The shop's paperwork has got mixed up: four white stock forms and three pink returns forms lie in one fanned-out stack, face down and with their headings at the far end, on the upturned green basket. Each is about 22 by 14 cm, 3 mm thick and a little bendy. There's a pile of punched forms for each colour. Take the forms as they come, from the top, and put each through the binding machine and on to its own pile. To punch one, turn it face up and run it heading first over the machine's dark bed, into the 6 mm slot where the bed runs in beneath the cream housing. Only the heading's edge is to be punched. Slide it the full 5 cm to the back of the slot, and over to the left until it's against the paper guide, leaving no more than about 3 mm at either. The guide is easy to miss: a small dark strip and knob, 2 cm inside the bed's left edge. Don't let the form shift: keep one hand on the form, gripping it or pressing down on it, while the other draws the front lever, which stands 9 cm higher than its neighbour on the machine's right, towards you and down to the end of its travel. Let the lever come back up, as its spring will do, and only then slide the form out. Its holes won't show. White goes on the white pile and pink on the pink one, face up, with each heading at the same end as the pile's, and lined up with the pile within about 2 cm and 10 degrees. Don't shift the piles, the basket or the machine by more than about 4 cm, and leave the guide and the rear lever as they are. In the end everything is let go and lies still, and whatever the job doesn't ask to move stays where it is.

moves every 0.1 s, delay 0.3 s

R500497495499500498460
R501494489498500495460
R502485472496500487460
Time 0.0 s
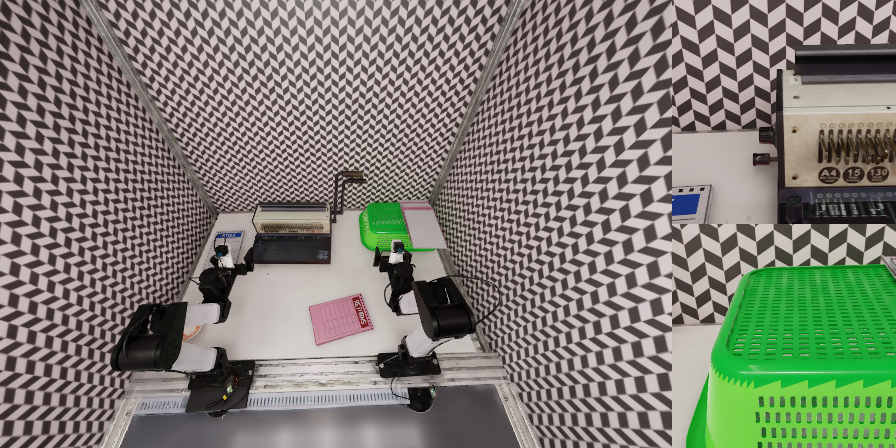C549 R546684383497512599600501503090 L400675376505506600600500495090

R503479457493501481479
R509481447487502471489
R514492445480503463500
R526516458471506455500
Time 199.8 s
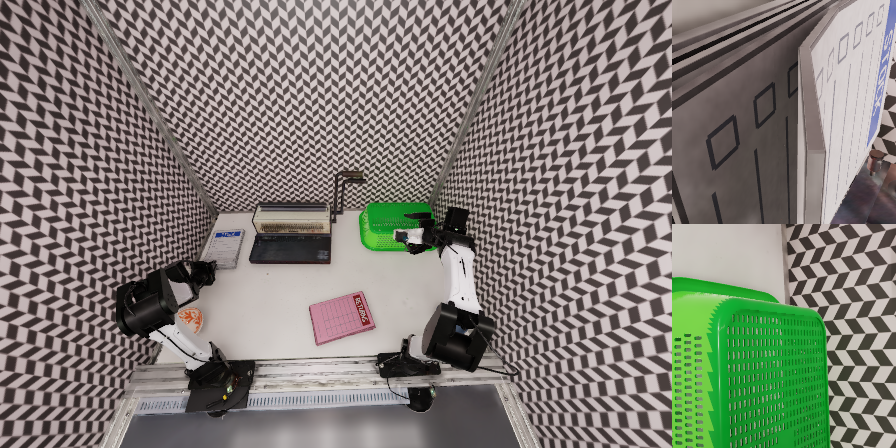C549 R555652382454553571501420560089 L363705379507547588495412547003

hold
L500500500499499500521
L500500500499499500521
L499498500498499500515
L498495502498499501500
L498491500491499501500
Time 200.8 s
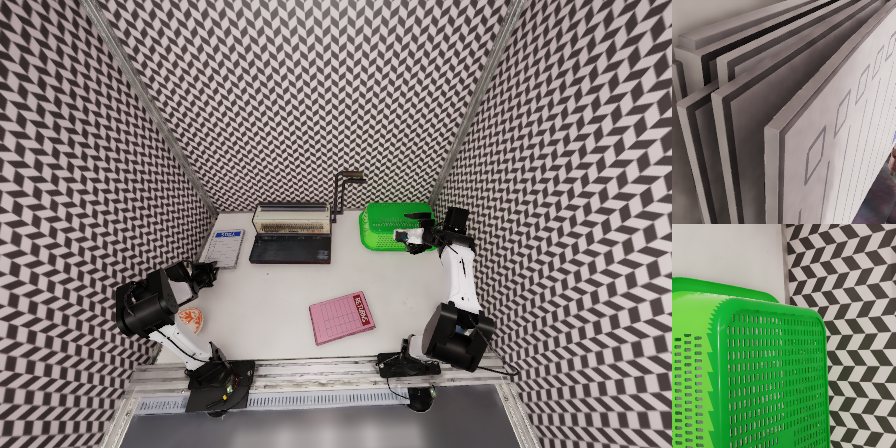C549 R555652382454553571501420560089 L364707378509554584491416554022

L507458470485500501500
L507448471494499501540
L504438477501499502540
L501445487503499502540
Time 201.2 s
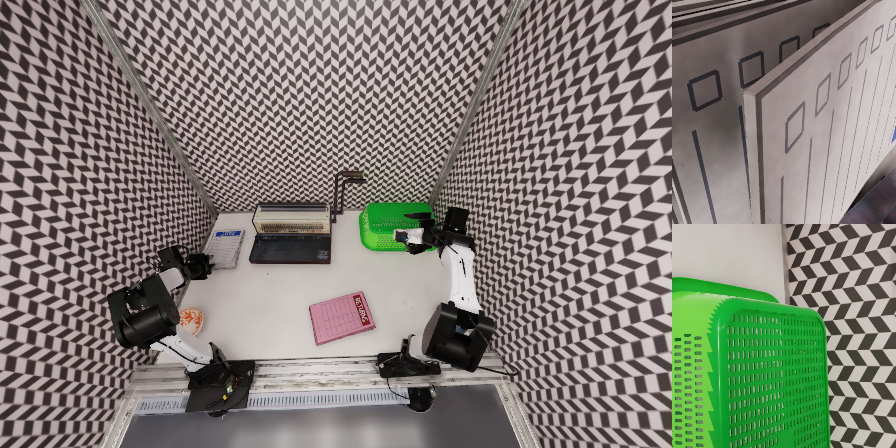C549 R555652382454553571501420560089 L364697376510569572492429570030

L498455492503499502521
L499473496501500501511
L499484497
L498486498
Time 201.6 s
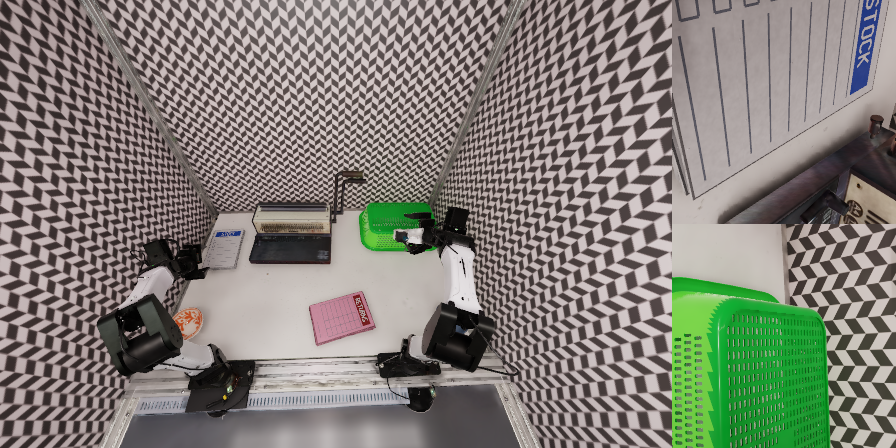C549 R555652382454553571501420560089 L366682372509568573492428569084

L497485500503500502500
L496483501504500503500
L495483502504500503500
L496484502504500503500
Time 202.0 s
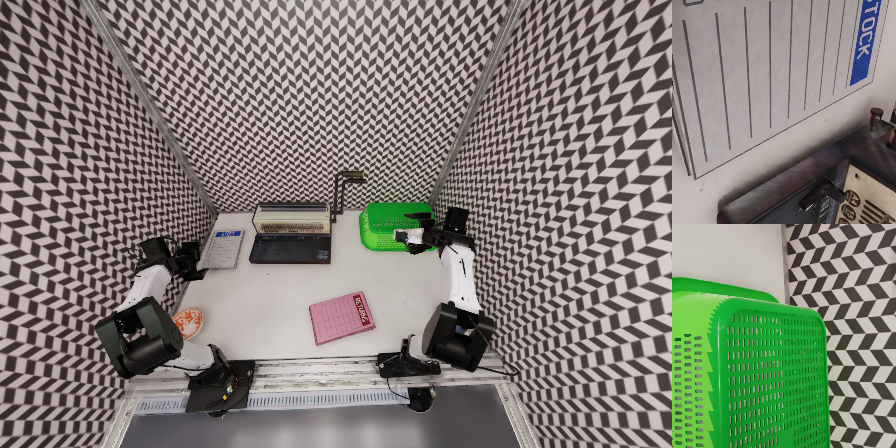C549 R555652382454553571501420560089 L366681370510570570491430571089

L498488501503500502500
L500494500
hold
hold
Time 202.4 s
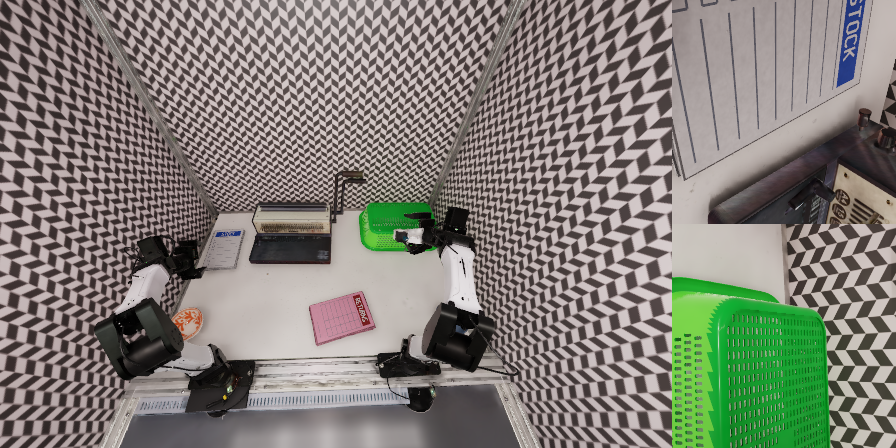C549 R555652382454553571501420560089 L365677371508568573492428569089

hold
hold
hold
hold
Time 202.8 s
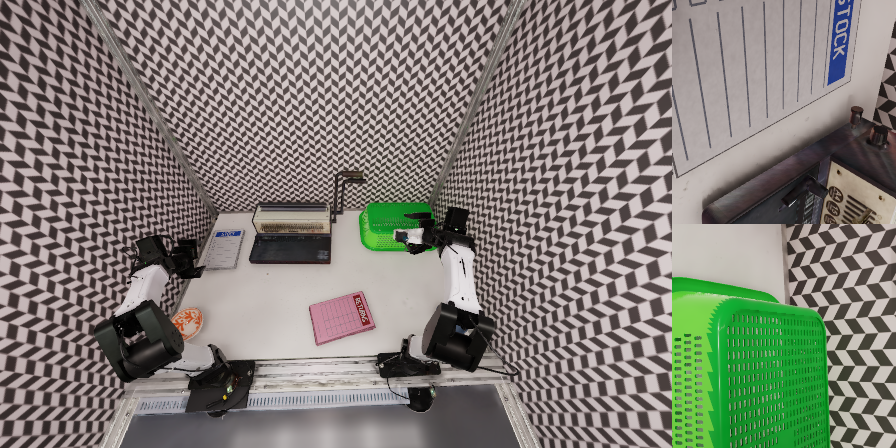C549 R555652382454553571501420560089 L365677371508568573493427568089

hold
hold
hold
hold
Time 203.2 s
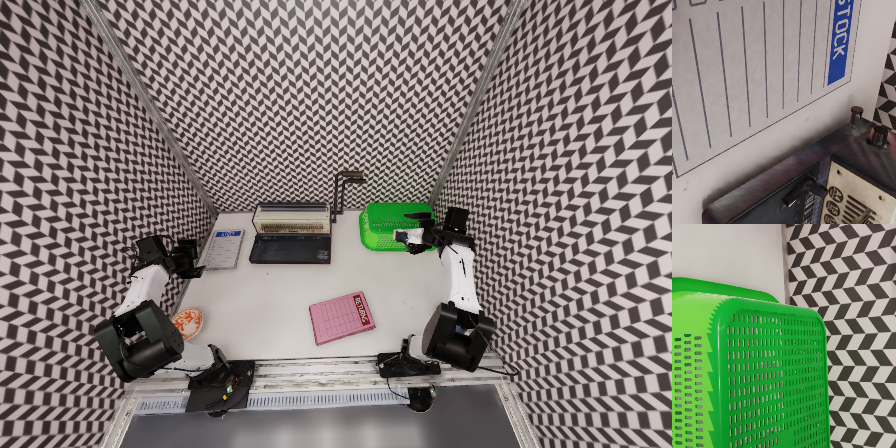C549 R555652382454553571501420560089 L365677371508568573493427568089

hold
hold
hold
hold
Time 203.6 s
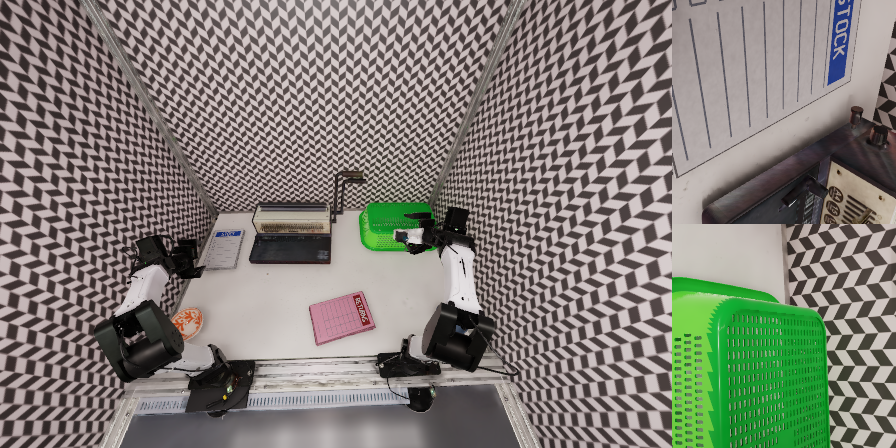C549 R555652382454553571501420560089 L365677371508568573493427568089

done
